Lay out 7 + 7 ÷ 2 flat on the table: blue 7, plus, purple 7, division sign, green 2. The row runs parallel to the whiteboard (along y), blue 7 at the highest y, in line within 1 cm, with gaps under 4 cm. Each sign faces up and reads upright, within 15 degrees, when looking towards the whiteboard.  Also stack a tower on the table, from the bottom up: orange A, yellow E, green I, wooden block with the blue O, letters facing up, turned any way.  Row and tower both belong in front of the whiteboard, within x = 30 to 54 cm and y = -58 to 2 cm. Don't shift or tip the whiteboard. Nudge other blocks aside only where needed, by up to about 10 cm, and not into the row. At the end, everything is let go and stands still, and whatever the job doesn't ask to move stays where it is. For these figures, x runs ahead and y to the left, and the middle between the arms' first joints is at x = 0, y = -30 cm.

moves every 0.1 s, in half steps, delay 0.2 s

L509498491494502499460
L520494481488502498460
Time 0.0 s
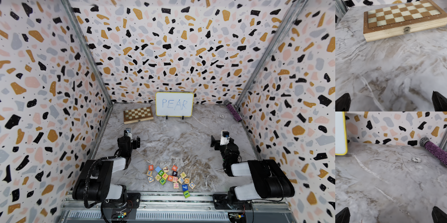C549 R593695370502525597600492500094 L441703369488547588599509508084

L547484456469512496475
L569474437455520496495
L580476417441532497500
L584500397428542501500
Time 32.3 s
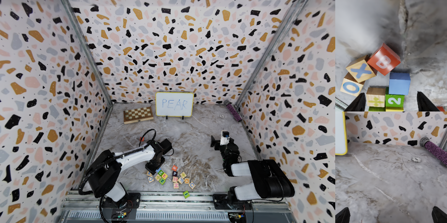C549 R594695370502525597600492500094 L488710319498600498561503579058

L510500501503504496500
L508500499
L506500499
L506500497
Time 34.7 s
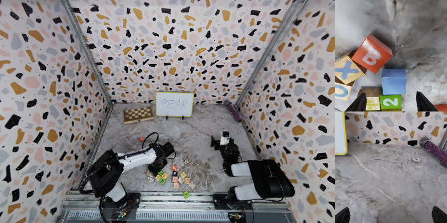C549 R594695370502525597600492500094 L491714318500600500566500575056

L505516505
L509512495500500502492
L512510484498500502492
L515510478498498502493
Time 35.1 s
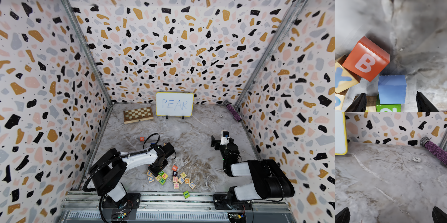C549 R594695370502525597600492500094 L493716318502600501566498575053

L514510480
L512510484499494504500
L514510486499494504500
L509510493499494504500
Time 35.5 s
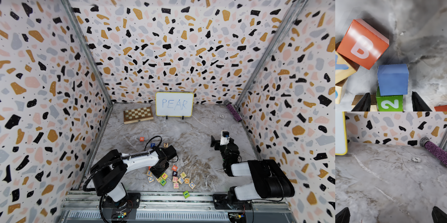C549 R594695370502525597600492500094 L496716314502600500568498573046

L506508497499494504500
L502506504500494502500
L502506504500494502500
L502506504
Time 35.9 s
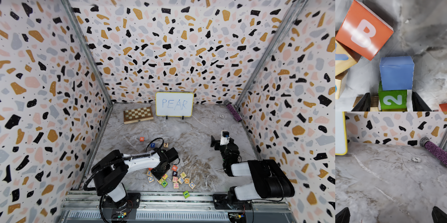C549 R594695370502525597600492500094 L496716313501600500567499574046

L502506504
L502504504
L502502504
L505498505
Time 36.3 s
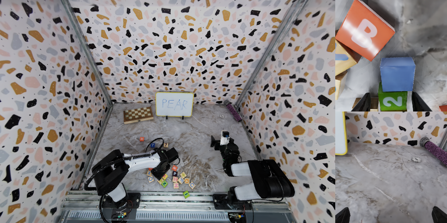C549 R594695370502525597600492500094 L496717313500600499566500575046

L505498505
L503498506
hold
hold
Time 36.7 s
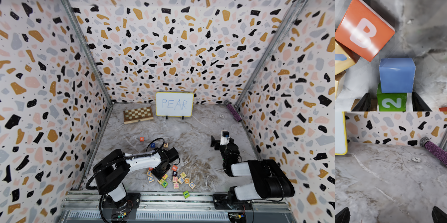C549 R594695370502525597600492500094 L497717313500600500566500576046

hold
L500498502500500500473
L500500500500500500473
L500500500500500500486
L498500500500500500491
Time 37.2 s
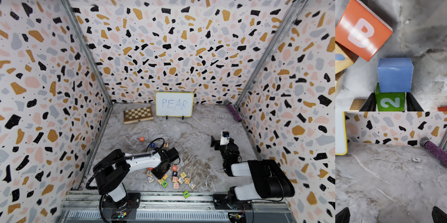C549 R594695370502525597600492500094 L497717314501600500566500576028

L498500500500500500491
L498500498500500500491
L498474498
L498446498
L498428500
L498420498
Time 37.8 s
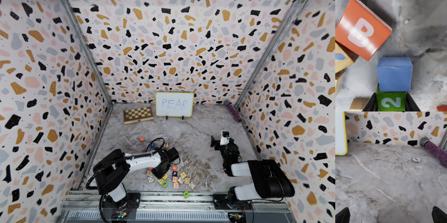C549 R594695370502525597600492500094 L497715314500600500566500576028

L494442501498512502490
L492466503497524506490
L505482524497558506490
L518492544497588506490
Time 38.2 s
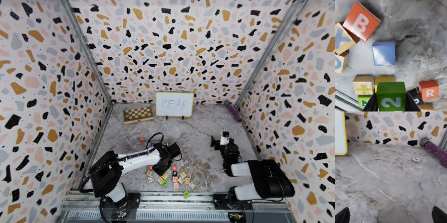C549 R594695370502525597600492500094 L499705316502600501570498571028

L530496565499612504490
L533498570498626502490
L535496570498636502490
L535498568498640502490
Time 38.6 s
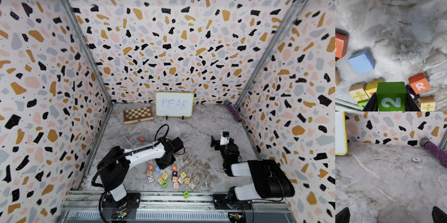C549 R594695370502525597600492500094 L505704325501600500593499537028

L537500568498642502490
L535502568498642502490
L535504568498642502490
L535506568498642502490
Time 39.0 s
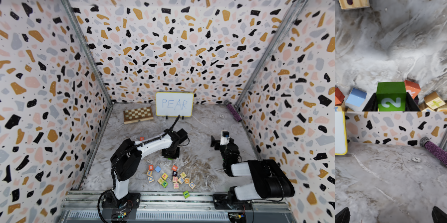C549 R594695370502525597600492500094 L512704337501600500596499473028

L535508568498642502490
L535510570498642502490
L530510565498634502490
L527510557499626504490
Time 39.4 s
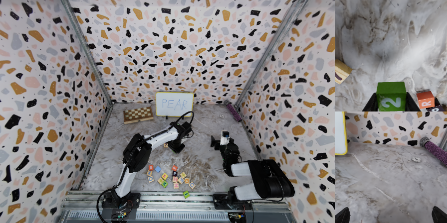C549 R594695370502525597600492500094 L520705349501600500559499419028

L517510540497600504490
L511508527496576502490
L506528515494548503490
L505546511494528501490
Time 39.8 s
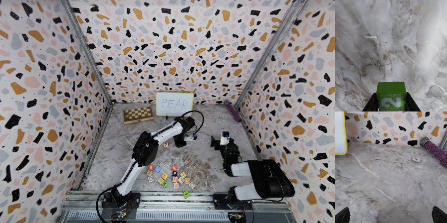C549 R594695370502525597600492500094 L525707358500600501509501400028

L507556511494514501490
L510554513496508499490
L510538513
L510524513
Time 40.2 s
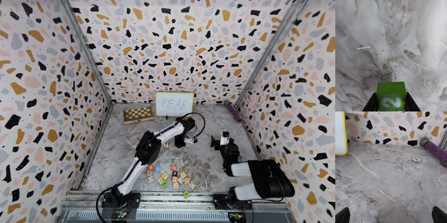C549 R594695370502525597600492500094 L525714359497600499500499400028

L507514511
L507510509
L505510507
L505510505
